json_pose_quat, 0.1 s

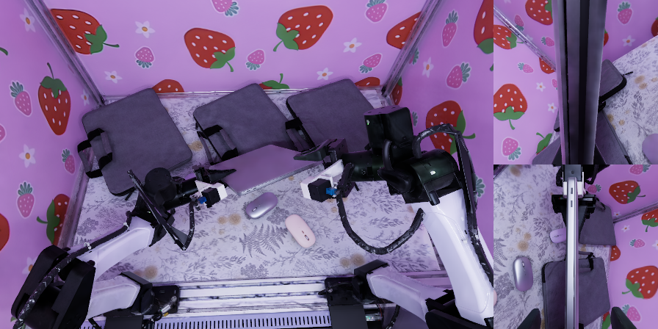R 204 -121 356, 27 78 -56, 69 25 68, 57. L 265 39 232, 35 -94 -3, -69 -23 -69, 14. Camera -89 5 910, 49 -1 -87, -4 -100 -2
{"right": {"position": [0.204, -0.121, 0.356], "rotation": [0.063, -0.399, -0.788, -0.465], "gripper": 0.057}, "left": {"position": [0.265, 0.039, 0.232], "rotation": [0.157, 0.396, -0.598, 0.679], "gripper": 0.014}}

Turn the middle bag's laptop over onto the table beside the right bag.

{"right": {"position": [0.206, -0.119, 0.355], "rotation": [0.057, -0.400, -0.786, -0.467], "gripper": 0.058}, "left": {"gripper": 0.000}}
